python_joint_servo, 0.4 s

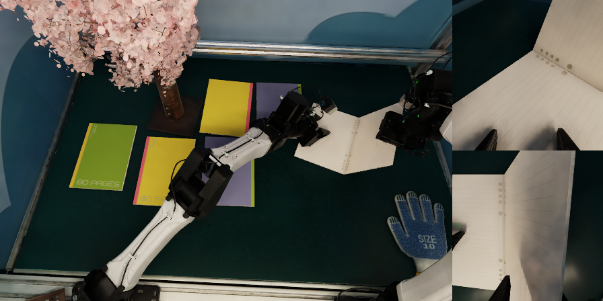R joints -8 106 85 -51 -2 13, 415 -352 107, 32 0 -95, -32 -94 -11, 33. L joints -40 165 136 0 23 12, 503 -217 14, 36 -82 -44, -92 -40 0, 53. Camera 5 54 781, 46 2 -89, 5 -100 1
right.servo_j([-0.132, 1.850, 1.480, -0.892, -0.036, 0.227])
right.gripper.move(0.033)
left.servo_j([-0.701, 2.882, 2.381, 0.007, 0.401, 0.203])
left.gripper.move(0.053)

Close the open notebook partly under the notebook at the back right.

right.servo_j([0.101, 1.813, 1.500, -0.910, 0.312, 0.395])
right.gripper.move(0.022)
left.servo_j([-0.702, 2.906, 2.379, -0.046, 0.403, 0.198])
left.gripper.move(0.054)
